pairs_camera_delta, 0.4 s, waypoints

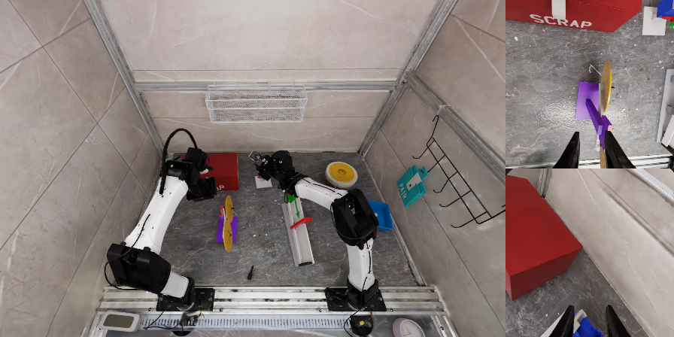R 27 -31 948, -56 -36 75, 58 -81 5, 31. L -164 102 788, 16 40 90, 97 -21 -9, 24. Camera 901, 0 -64 -77

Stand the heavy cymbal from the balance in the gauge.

R: position x=+0 y=+0 z=+0 rotation rx=-0.1 ry=+0.0 rz=+0.0 grip=+1 | L: position x=+44 y=+23 z=+69 rotation rx=-13.9 ry=+3.5 rz=+6.3 grip=+1
